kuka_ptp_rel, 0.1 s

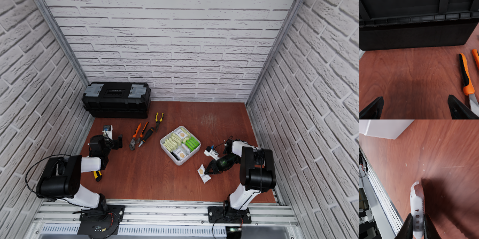R joints -6 97 47 -60 -42 -39, 195 -215 37, -20 69 -69, 31 -63 -71, 12. L joints 7 90 24 41 3 8, 394 336 74, 90 4 -43, 0 -100 -9, 89. Camera -114 -57 900, 61 0 -79, 1 -100 1

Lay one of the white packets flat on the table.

R: PTP_REL {A1 0.02, A2 -0.15, A3 -0.08, A4 -0.11, A5 0.00, A6 -0.01}
R: GRIP(11.4)
